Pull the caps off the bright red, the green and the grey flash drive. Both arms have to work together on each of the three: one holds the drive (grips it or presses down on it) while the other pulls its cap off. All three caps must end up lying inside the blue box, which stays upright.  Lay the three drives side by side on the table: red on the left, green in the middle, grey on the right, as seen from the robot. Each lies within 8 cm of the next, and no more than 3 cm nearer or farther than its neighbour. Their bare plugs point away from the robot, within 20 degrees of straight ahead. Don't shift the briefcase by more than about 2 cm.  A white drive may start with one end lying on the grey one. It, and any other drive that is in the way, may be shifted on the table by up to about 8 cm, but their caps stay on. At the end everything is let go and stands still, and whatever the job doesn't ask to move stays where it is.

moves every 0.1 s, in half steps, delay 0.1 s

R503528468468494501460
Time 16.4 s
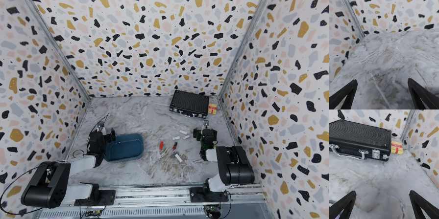C551 R570701375521541589598487483094 L403693368476536590597516520095

R507556433437490500460
R517540407412482501460
R525516395401476502478
R533510389397470503488
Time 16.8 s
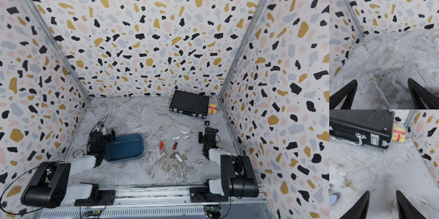C551 R574701368519563575598483490035 L403693368476536590597516520095

R529520379393464504500
R525542372390458507500
R522548375391454510500
R521554385396452513500
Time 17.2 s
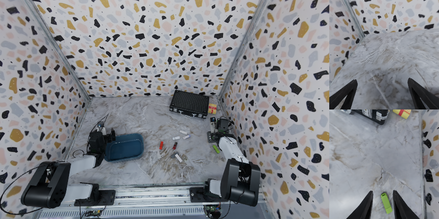C551 R584700357512590542598482511034 L403693368476536590597516520095

R520548397404452516500
R513534427429458515500
R508522450450466513500
R502506465471478508500
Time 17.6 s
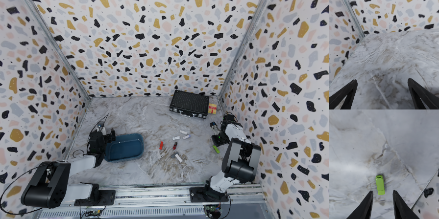C551 R589707350502600508594495533034 L403693368476536590597516520095

R498500472481486507500
R497498476486492504500
R495498480489496503500
R497498482491498504500
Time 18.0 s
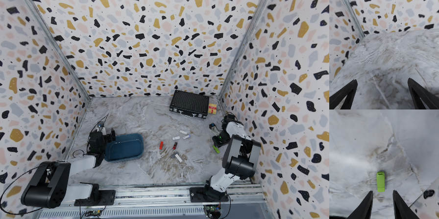C551 R589707348501600503593498538034 L403693368476536590597516520095

R498498485491498504500
R498498487493498504500
R498500491
R498500493
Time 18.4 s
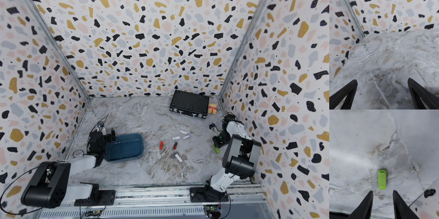C551 R589707347500600500592500539034 L403693368476536590597516520095

hold
hold
hold
hold
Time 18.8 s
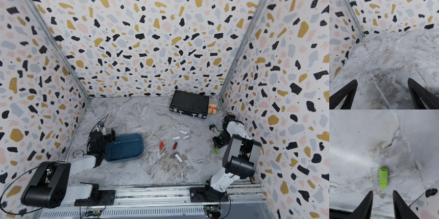C551 R588707346499600499592501539034 L403693368476536590597516520095

R499512504
R498522508
R497536510
R497544512
R494548507
R494548507
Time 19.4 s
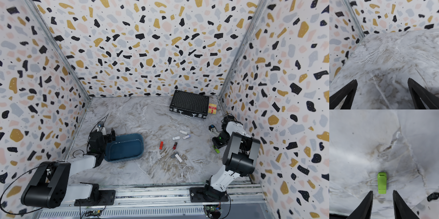C551 R589712347499600498592502539034 L403693368476536590597516520095

R494540505
R496534507
R496526505
R494522505
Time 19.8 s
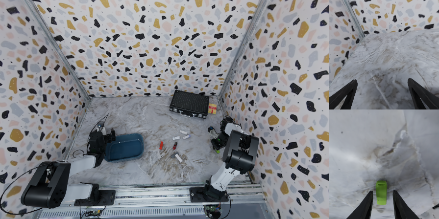C551 R589716347499600499592501539034 L403693368476536590597516520095

R494516500
R494512500
R492510498
R492510498
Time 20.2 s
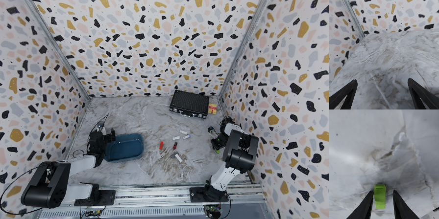C551 R589717348499600499592501539034 L403693368476536590597516520095

R492510498
R492510498
R493510496
R493510496
R493510496500502500465 L509506492488504492460
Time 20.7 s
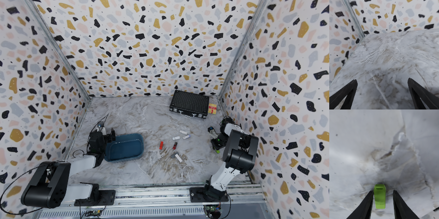C551 R589717348500600499592501539034 L403693368476536590597516520095

R493510496500502500465 L517512484475508486460
R490510493499500502482 L532484482472510473462
R490510493499500502483 L546452486475510464483
R486490483494500505483 L563440485479508456490
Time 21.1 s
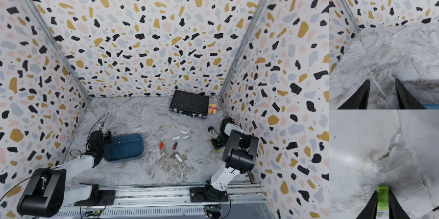C551 R589717348500600501592499538018 L407691366483546587599509515039

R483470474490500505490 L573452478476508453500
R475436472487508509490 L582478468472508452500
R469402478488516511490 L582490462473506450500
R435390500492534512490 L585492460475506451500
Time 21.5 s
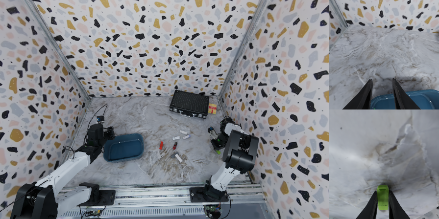C551 R588713346497600495593504536018 L419683364499555583599488509039

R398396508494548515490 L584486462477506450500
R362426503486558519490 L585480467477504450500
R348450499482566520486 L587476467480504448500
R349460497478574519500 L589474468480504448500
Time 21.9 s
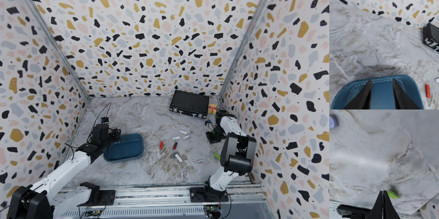C551 R570701350491599493598510517000 L433683359516563576594466508039

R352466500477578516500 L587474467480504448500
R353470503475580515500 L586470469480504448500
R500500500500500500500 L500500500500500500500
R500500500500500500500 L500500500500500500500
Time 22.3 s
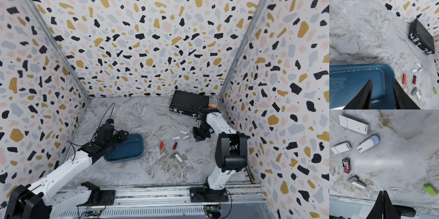C551 R549698351482598489598517491000 L445682354532565569586449508039

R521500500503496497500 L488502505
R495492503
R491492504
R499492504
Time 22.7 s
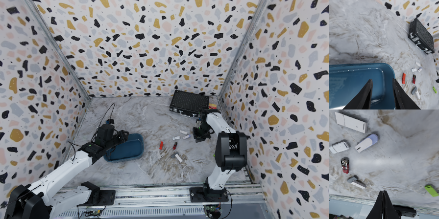C551 R553699350483598489598516493000 L444682354530565570586451508039

R501492504
R501492504
R522488496507488496534
R541486487510474493534
R577488471518452489522
R607490456523436486500
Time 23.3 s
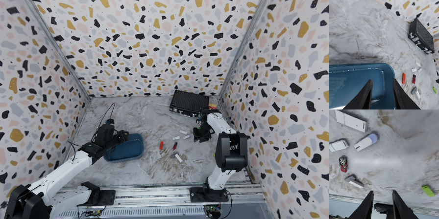C551 R556698349486599491599514501033 L444682354530565570586451508039

R621508450524422482500
R620522454525412480500
R607544456521408479500
R599554460518406480500
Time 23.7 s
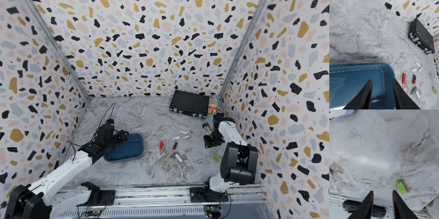C551 R575701339494600497594506534033 L444682354530565570587451509039

R572546469513420485500
R550532477509436490500
R528514491506456493500
R515504498506472495500
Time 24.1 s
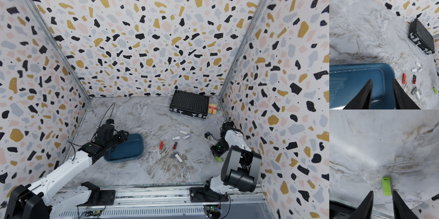C551 R583708334498600499579502561033 L443682354530565570587451509039

R508500500505484497500
R505498497502490499500
R504498495501494498500
R504498493
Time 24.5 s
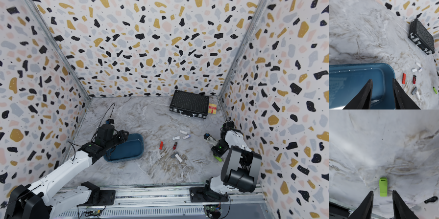C551 R584708335499600501575500566033 L443682354530565570587451509039

R504500493
R502500494
hold
hold
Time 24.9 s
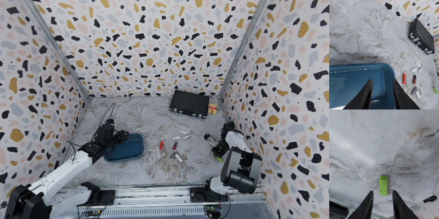C551 R585708334500600501575500567033 L443682354530565570587451509039

hold
R501508496
R504516493
R507526492499502502500
R510530493
